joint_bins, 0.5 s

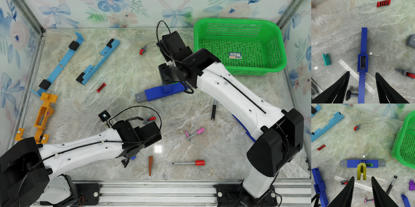R joints 37 108 99 -52 10 17, 394 -45 191, 47 15 -87, 31 -95 0, 39. L joints -59 92 54 -57 -30 -100, 194 142 71, 38 32 -87, 63 -78 -1, 59. Camera -2 0 844, 39 1 -92, 0 -100 -1

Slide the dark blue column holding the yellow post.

128 133 123 139 128 128 106 128 128 128 127 128 128 159
